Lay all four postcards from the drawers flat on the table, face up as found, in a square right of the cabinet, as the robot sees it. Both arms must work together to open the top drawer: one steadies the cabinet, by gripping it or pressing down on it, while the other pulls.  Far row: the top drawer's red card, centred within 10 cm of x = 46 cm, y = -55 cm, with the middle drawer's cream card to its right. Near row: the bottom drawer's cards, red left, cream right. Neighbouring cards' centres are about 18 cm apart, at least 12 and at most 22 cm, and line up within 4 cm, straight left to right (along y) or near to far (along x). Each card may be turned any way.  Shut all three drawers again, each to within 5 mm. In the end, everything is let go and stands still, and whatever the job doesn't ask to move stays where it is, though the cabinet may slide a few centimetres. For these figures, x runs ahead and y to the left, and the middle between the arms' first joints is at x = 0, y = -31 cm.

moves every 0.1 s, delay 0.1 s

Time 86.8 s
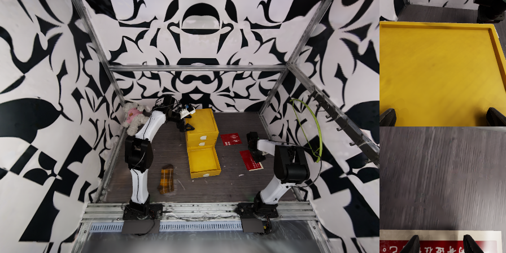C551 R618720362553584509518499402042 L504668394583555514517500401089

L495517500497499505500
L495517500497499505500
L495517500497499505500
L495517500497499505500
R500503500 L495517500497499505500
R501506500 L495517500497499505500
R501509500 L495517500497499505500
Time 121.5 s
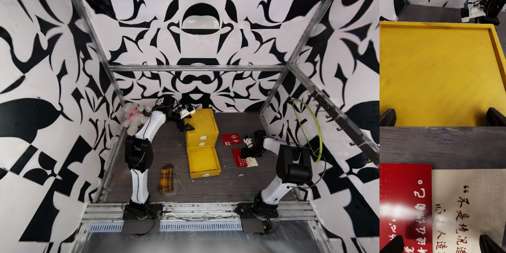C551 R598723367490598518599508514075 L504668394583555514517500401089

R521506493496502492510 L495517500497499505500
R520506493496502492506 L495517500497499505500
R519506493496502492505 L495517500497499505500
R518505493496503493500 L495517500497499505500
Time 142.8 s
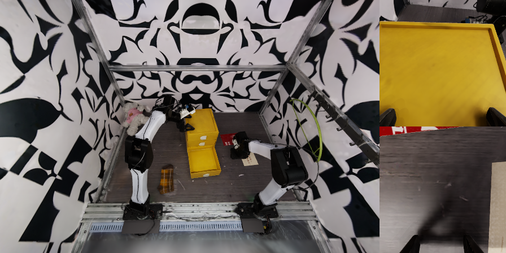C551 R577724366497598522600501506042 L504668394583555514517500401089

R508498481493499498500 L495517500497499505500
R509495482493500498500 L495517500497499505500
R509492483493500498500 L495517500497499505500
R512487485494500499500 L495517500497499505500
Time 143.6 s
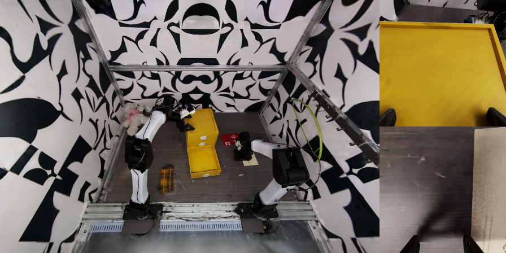C551 R584723361500599512600499504042 L504668394583555514517500401089

R539485514504496501493 L495517500497499505500
R536487514504495502493 L495517500497499505500
R532490514503494502500 L495517500497499505500
R517492510502494502500 L495517500497499505500
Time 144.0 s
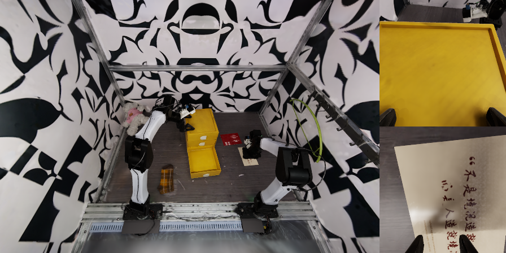C551 R598722364502599514600498501034 L504668394583555514517500401089

R505491507502494502500 L495516500497499505500
R497490505502494503500 L495516500497499505500
R496490506503495503500 L495516500497499505500
R496490506503496502500 L495517500497499505500
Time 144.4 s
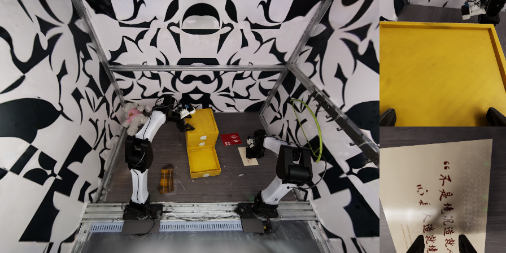C551 R602722365502599513600498503033 L504668394583555514517500401089

R496490506503497502500 L495517500497499505500
R497490506503498502500 L495516500497499505500
R498492504502499501500 L495517500497499505500
R498494502 L495517500497499505500
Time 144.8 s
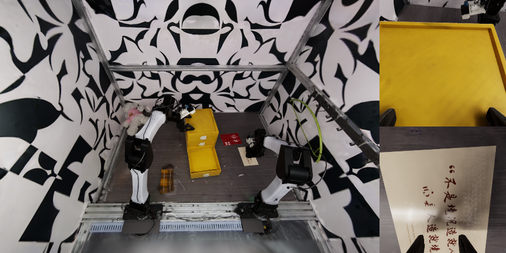C551 R602721366500599514600499506033 L504668394583555514517500401089

R499495501 L495517500497499505500
R501496501 L495517500497499505500
R501497501 L495516500497499505500
L495517500497499505500
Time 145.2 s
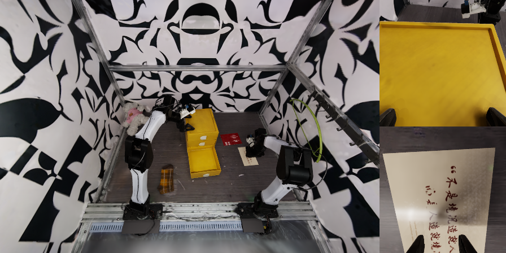C551 R601720366499599514600500506033 L504668394583555514517500401089

L495517500497499505500
L495517500497499505500
R502505503 L495517500497499505500
R503510506 L495517500497499505500
R503513506 L495517500497499505500
R502515505 L495516500497499505500
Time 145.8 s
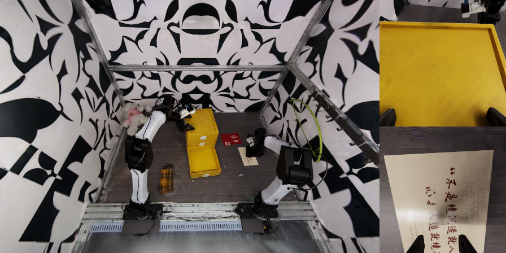C551 R601720366499599516600500506033 L504668394583555514517500401089

R501517503 L495517500497499505500
R501518501 L495517500497499505500
R501517499 L495517500497499505500
R500515497 L495516500497499505500
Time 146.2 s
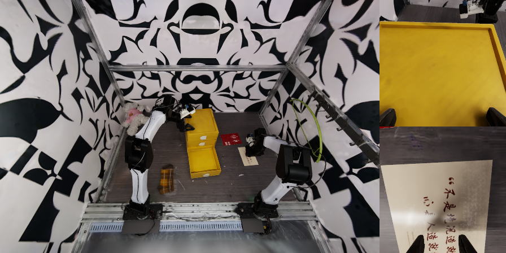C551 R602721368500599517600499506033 L504668394583555514517500401089

R500514495 L495516500497499505500
R500514494497500501500 L495517500497499505500
R500514494497500501500 L495517500497499505500
R500514493497500501500 L495517500497499505500
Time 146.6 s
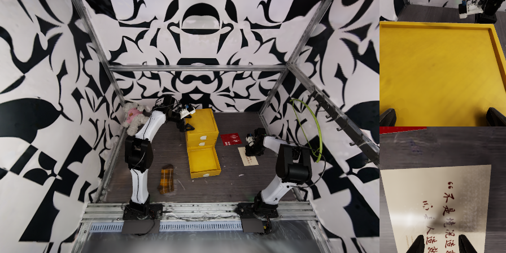C551 R602722369500598518600499506033 L504668394583555514517500401089

R500512493496500501500 L495517500497499505500
R500508495 L495517500497499505500
R501505497 L495517500497499505500
R501504497 L495517500497499505500
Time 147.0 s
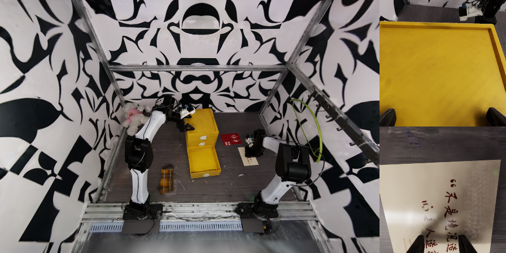C551 R602724368499599517600500507033 L504668394583555514517500401089

R500504498 L495516500497499505500
R500504497 L495517500497499505500
R500504497 L495516500497499505500
R500504498 L495517500497499505500
R500504497 L495517500497499505500
R500504498 L495517500497499505500
R501504498 L495516500497499505500
R501504497 L495516500497499505500
R503504496 L495516500497499505500
R506503495 L495517500497499505500
R510503494 L495517500497499505500
R514503493 L495517500497499505500
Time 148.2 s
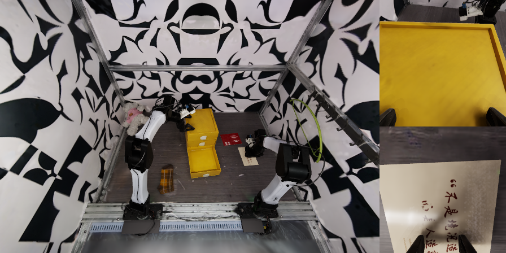C551 R602724368497599517600502507033 L504668394583555514517500401089

R517504491 L495516500497499505500
R522504489498501496500 L495517500497499505500
R524504488497501495500 L495517500497499505500
R525504486497501495500 L495517500497499505500
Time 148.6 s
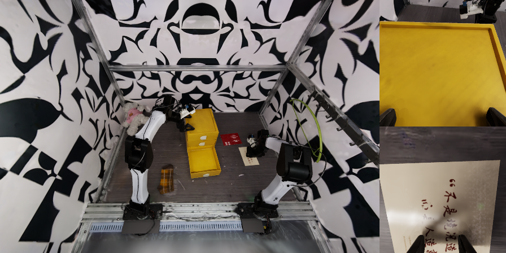C551 R604724368494598518600505508032 L504668394583555514517500401089

R523504485496501495500 L495516500497499505500
R522504484496501495500 L495517500497499505500
R522504483496501495500 L495517500497499505500
R521504483496501495500 L495516500497499505500
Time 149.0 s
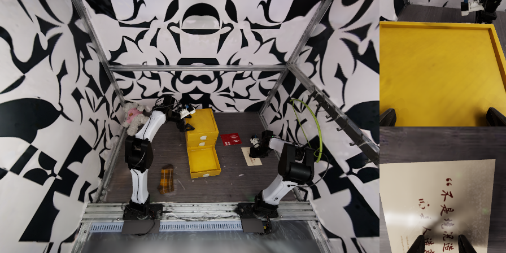C551 R609724368494598520600504507032 L504668394583555514517500401089

R522504482495501495500 L495517500497499505500
R522504481495501495500 L495517500497499505500
R522504481494501496500 L495516500497499505500
R521504481494501496500 L495517500497499505500
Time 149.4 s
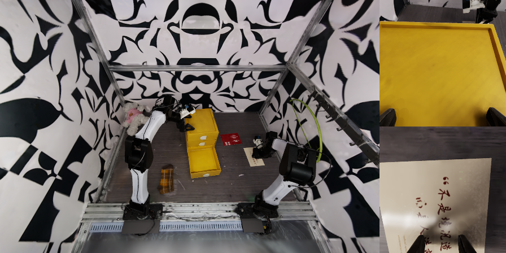C551 R614724367495598521600503507032 L504668394583555514517500401089

R520504481494500496500 L495517500497499505500
R518504481494500497500 L495517500497499505500
R518504482494500497500 L495517500497499505500
R518504482494501497500 L495516500497499505500
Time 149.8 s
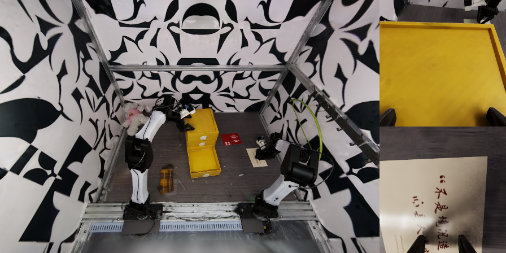C551 R619724365496598522600503508032 L504668394583555514517500401089

R514504483494501497500 L495517500497499505500
R509504485494501497500 L495517500497499505500
R505501487494501498500 L495517500497499505500
R503499488494501498500 L495517500497499505500
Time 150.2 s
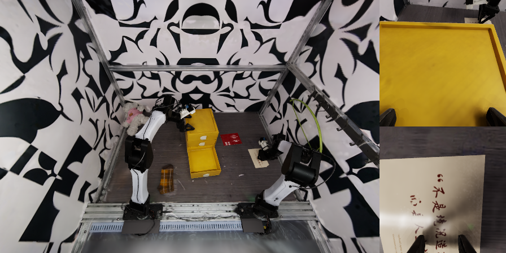C551 R622724364496598522600502508032 L504668394583555514517500401089

R502496488494501498500 L495517500497499505500
R501494488494501498500 L495517500497499505500
R500486487496501498500 L495517500497499505500
R498479487498501499500 L495516500497499505500
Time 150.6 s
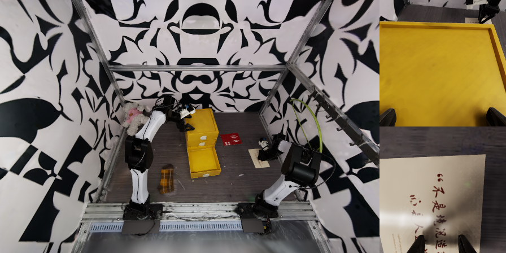C551 R622724363497598520600502508032 L504668394583555514517500401089

R497470487501501499508 L495517500497499505500
R497463490505501499508 L495517500497499505500
R498469495506501498500 L495517500497499505500
R497479497504500499500 L495517500497499505500
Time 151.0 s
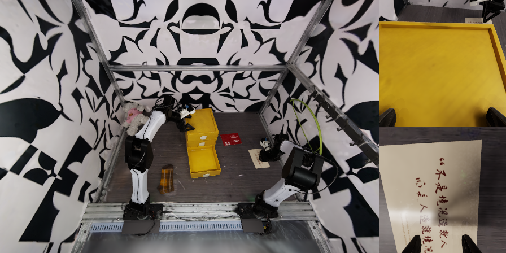C551 R622718360498598520600501506039 L504668394583555514517500401089

R496489498 L495516500497499505500
R496492498 L495517500497499505500
R497491499 L495516500497499505500
R497491500 L495516500497499505500
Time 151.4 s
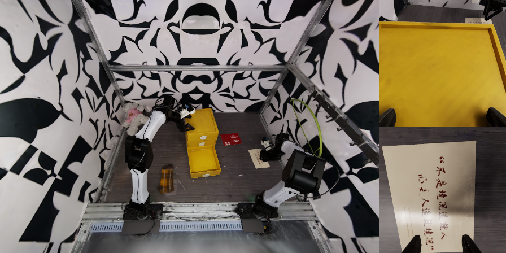C551 R622716359498598520600500506039 L504668394583555514517500401089

R498491501 L495517500497499505500
R499492502 L495516500497499505500
R499495501 L495517500497499505500
R499498501 L495517500497499505500
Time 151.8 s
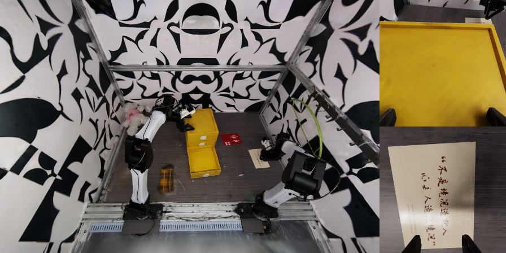C551 R622714359498598522600500506039 L504668394583555514517500401089

L495516500497499505500
L495517500497499505500
L495517500497499505500
R489498495503500500500 L495517500497499505500
R476497489506500500500 L495516500497499505500
R453495478511499501507 L495517500497499505500
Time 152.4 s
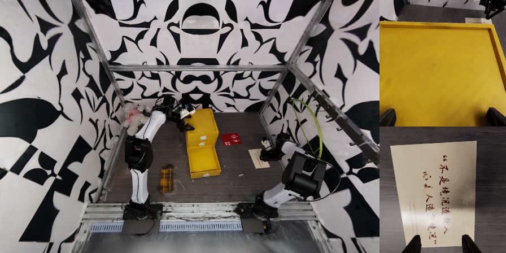C551 R621714358498598522600500506039 L504668394583555514517500401089

R436493474515499502507 L495516500497499505500
R425491471519500502509 L495516500497499505500
R422490471520503503506 L495517500497499505500
R423491471521505503509 L495517500497499505500
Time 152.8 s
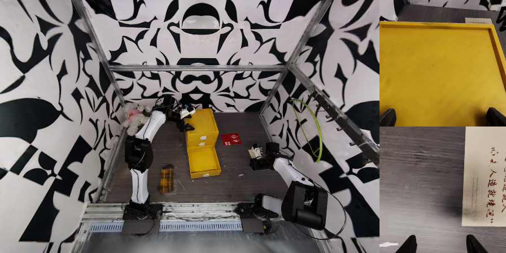C551 R601713347496594533599500513048 L504668394583555514517500401089

R426492470520509504506 L495516500497499505500
R429494471520512504509 L495517500497499505500
R433494473521517505506 L495517500497499505500
R436498480520522504505 L495516500497499505500
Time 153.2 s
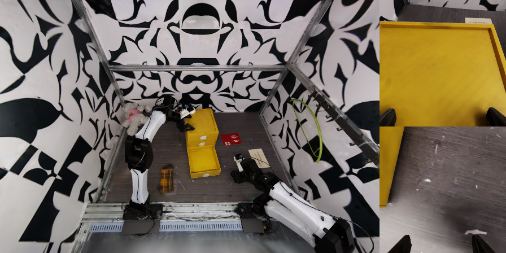C551 R565709331483584552595500531061 L504668394583555514517500401089

R436497491523525505500 L495517500497499505500
R431494507525525509500 L495516500497499505500
R421489516526521516500 L495517500497499505500
R429487523523516519500 L495517500497499505500
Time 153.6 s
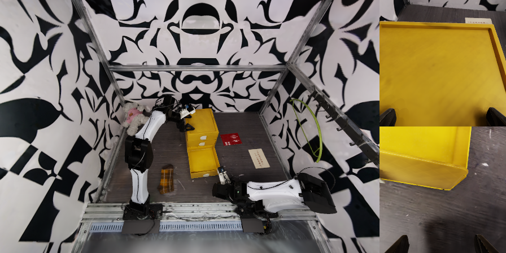C551 R547716320494580559595487528064 L504668394583555514517500401089

R440490524520512516500 L495517500497499505500
R461490530517508512500 L495517500497499505500
R475490535514506508500 L495516500497499505500
R485489535512504506495 L495517500497499505500
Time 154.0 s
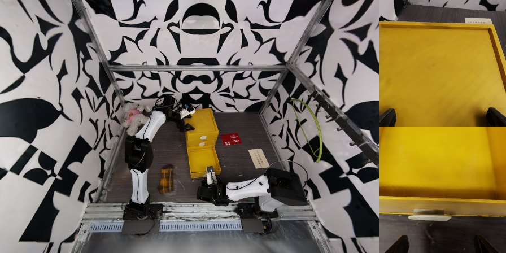C551 R528716326491570571599496516064 L504668394583555514517500401089

R489489533511504503495 L495517500497499505500
R485492528511504501491 L495517500497499505500
R482493526511505500491 L495517500497499505500
R477492527511508501491 L495516500497499505500
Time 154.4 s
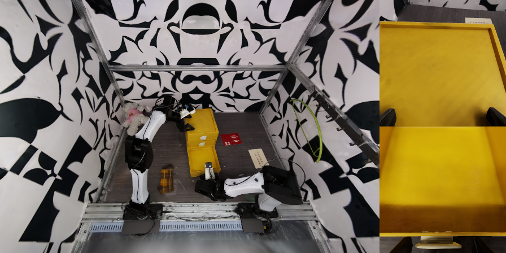C551 R525716333491566575599499513055 L504668394583555514517500401089

R476491528511510501491 L495517500497499505500
R476490529511512502491 L495517500497499505500
R472490529511512504491 L496516500497499505500
R472490529511511506491 L496517499497499505500
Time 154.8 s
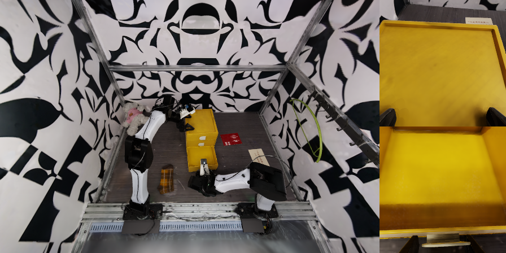C551 R520716340500562578600493505042 L503668394582555514517501401089

R473490530512510506491 L497516500497499505500
R479490532512508506493 L496516500497499505500
R483490533513507506495 L496517500497499505500
R490490537515505505521 L497517500497499504500
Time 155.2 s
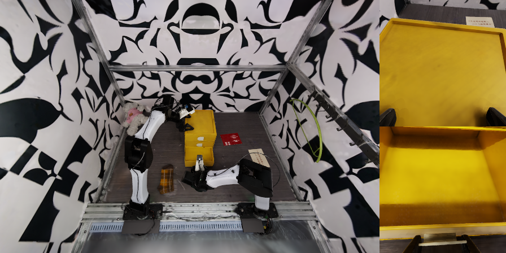C551 R515716347507558581600493497038 L503668394582555515517501401089

R494490541518503505521 L497517500497498504500
R497490547521502504520 L497517500497498504500
R504493551522503501507 L497517500497498504500
R505494547520503499500 L497517500497499505500
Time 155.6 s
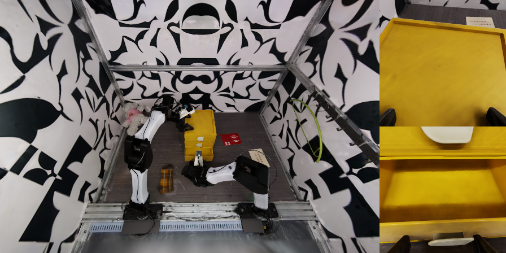C551 R514716357504550587600499496062 L502668394582555515517501401089

R503492541518503499500 L497517500496499505500
R502490534516503500500 L497517500496499505500
R502490530514503500500 L497517500497499505500
R504493521511504500500 L497517500497499505500
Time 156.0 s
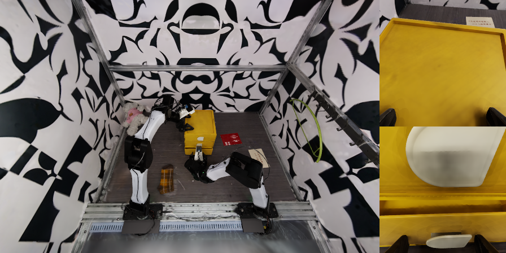C551 R514715369503539592600498497064 L502668394582555515517501401089

R505495513508504500500 L497517500497499505500
R503496496506504500514 L497517500497499505500
R503497483504505501514 L497517500497499505500
R502483465503505502519 L497517500497499505500
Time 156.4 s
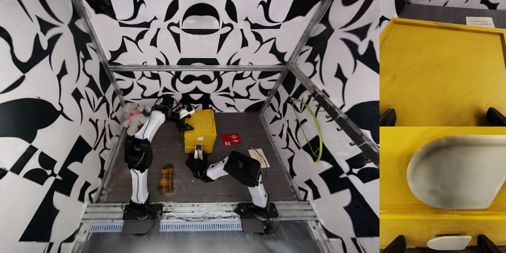C551 R514715371503535594600497497073 L502668394582555515517501401089

R501469450501505502512 L497517500497499505500
R502445450500505502507 L497517500497499505500
R506432457500507502500 L497517500497499505500
R510442471500508500500 L497517500497499505500
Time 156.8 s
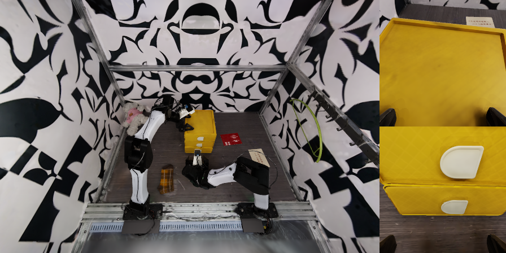C551 R510705356500538593600499500089 L502668394582555515517501401089

R514457478501508497500 L497517500497499505500
R517482487501507494500 L497517500497499505500
R515494494502506494500 L497517500497499505500
R511495499504505497500 L497517500497499505500
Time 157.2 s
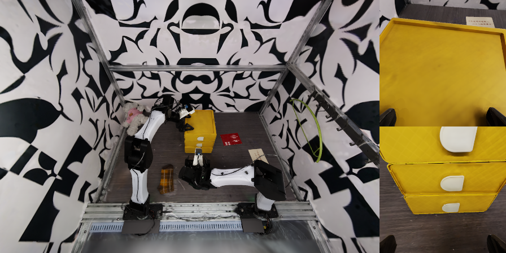C551 R511693349503541591600500497089 L502668394582555515517501401089

R505491501505504500500 L497517500497499505500
R503490502506504501500 L497516500497499505500
R502489502506504501500 L497517500497499505500
R500490502505503501500 L497517500497499505500
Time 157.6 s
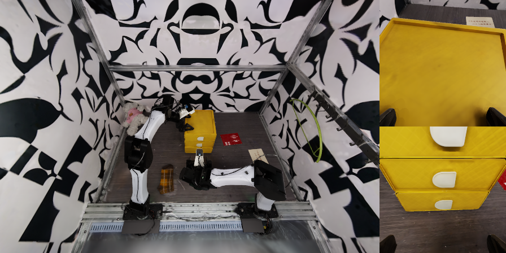C551 R513693349506541591600497495089 L502668394582555515517501401089

R499492502504502501500 L497517500497499505500
R500496501 L497517500497499505500
L497517500497499505500
L497517500497499504500
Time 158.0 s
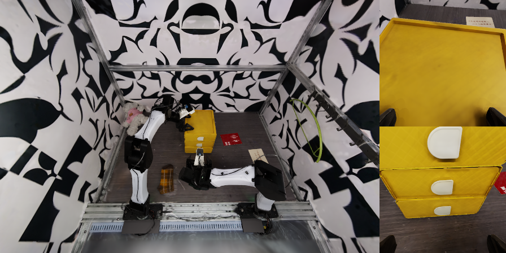C551 R513691349507538592600498493089 L502668394582555515517501401089

R499502500 L497517500497499505500
R499502500 L497517500497499505500
R499502500 L497517500497499505500
R499502500 L497517500497499505500
R499502500 L497517500497499505500
R499502500 L497517500497499505500
R499502500 L497517500497499505500
R499502500 L497517500497499505500
R501505508501498500500 L497516500497499505500
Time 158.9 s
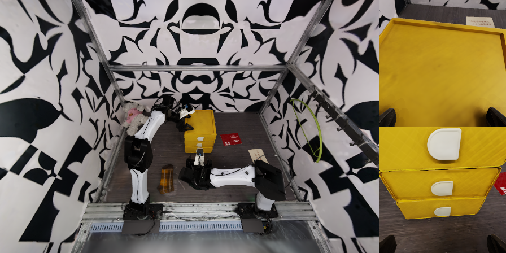C551 R513690350507537593600499493089 L502668394582555515517501401089

R502507517502497499500 L497517500497499505500
R506512531504496499500 L497517500497499505500
R507512543506495499500 L497517500497499505500
R503508544506494501500 L497517500497499505500
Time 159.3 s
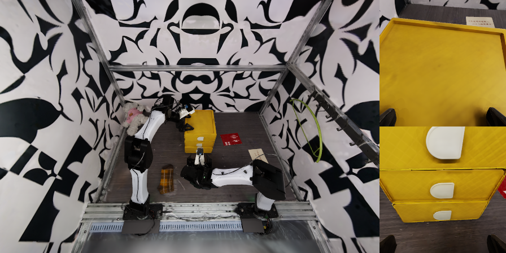C551 R514693352506535594600498495089 L502668394582555515517501401089

R496504538506493502500 L497516500497499505500
R491500530505493502500 L497517500497499505500
R492498525505494502500 L497517500497499505500
R495499523504495501500 L497517500497499504500
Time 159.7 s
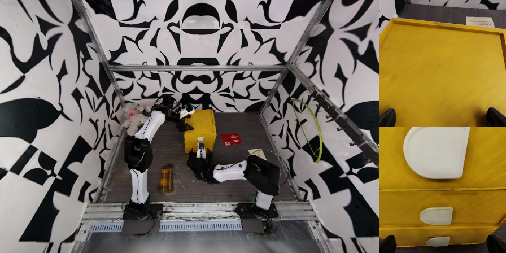C551 R516695366504529596600498497089 L502668394582555515517501401089

R497500523503496501500 L497517500497499505500
R498502516502496500500 L497517500497499505500
R498502509501497500500 L497517500497499505500
R497501504500497501495 L497517500497499505500
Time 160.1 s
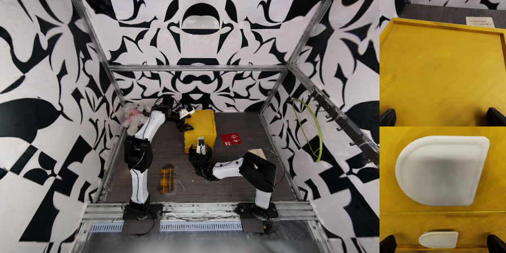C551 R515695371502526597600498498089 L502668394582555515517501401089

R498502503500497501495 L497517500497499505500
R498502503500498501491 L497517500497499505500
R499503502500498500491 L497517500497499505500
R500504502499498500491 L497517500497499505500
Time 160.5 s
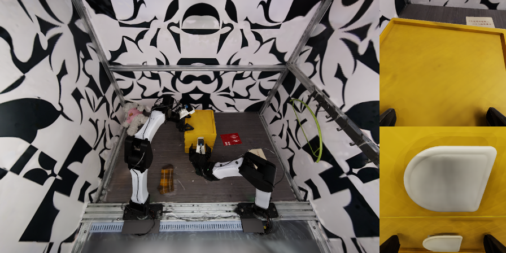C551 R515695372501525597600499499080 L502668394582555515517501401089

R501504501499499500491 L497517500497499505500
R502503501499500500491 L497517500497499505500
R501502500500500500491 L497517500497499505500
R501501500500500500491 L497517500497499505500
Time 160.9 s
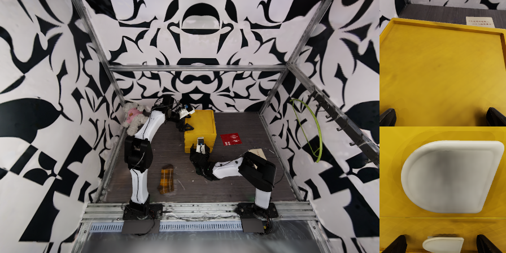C551 R515695372500526597600499501068 L502668394582555515517501401089

R501501500500500500491 L497517500497499505500
R500500500500500500491 L497517500497499505500
R500499500500500500491 L497517500497499505500
R500500500500500500491 L497517500497499505500
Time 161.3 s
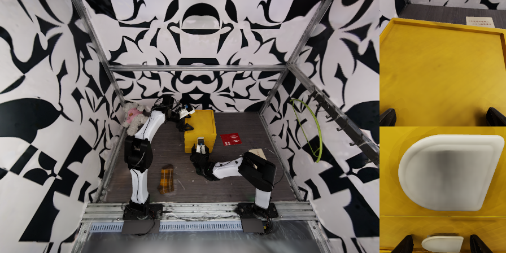C551 R515696372500526597600499501053 L502668394582555515517501401089

R500500500500500500491 L497517500497499505500
R500500500500500500491 L497517500497499505500
R500500500500500500491 L497517500497499505500
R500500500500500500491 L497517500497499505500
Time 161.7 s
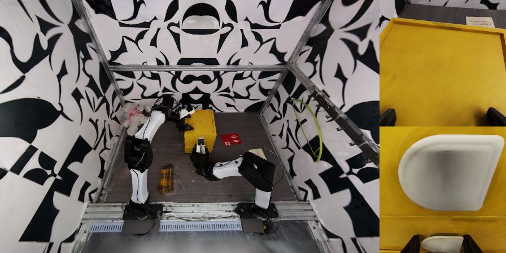C551 R515696372500526597600499501040 L502668394582555515517501401089

R500500500500500500491 L497517500497499505500
R500500500500500500491 L497517500497499505500
R500499500500500500495 L497517500497499505500
R500500500500500500495 L497517500497499504500
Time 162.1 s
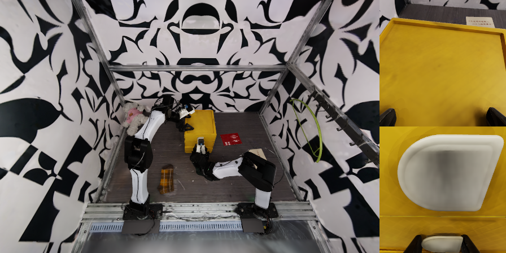C551 R515696372500526597600499501037 L502668394582555515517501401089

R499500491496500500495 L497517500497499505500
R498500482492500500506 L497517500497499505500
R498500471487501499500 L497517500497499505500
R498501462484502499500 L497517500497499505500
